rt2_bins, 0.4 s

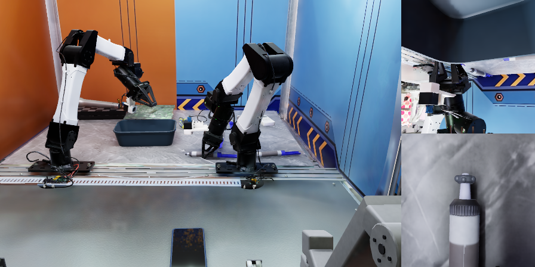R 126 -170 17, 1 38 -92, 100 -5 -1, 41. L 290 44 160, -32 -70 -63, 91 -41 -2, 24. Camera -976 -165 491, 94 1 -34, 1 -100 0

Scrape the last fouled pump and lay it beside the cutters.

0 128 128 135 129 128 126 255 128 128 128 128 128 128 255
